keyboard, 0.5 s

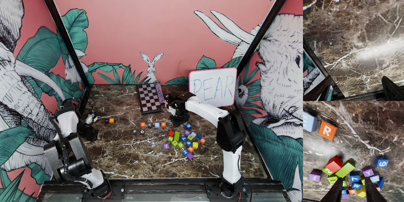R 175 778 459, 4 100 4, 86 -6 50, 40. L -340 763 369, 3 100 8, 94 0 -34, 92. Camera 863, 1 77 64, 100 -2 0

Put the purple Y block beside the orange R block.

R> d56 f37 s11 k3 q12 l1 x1
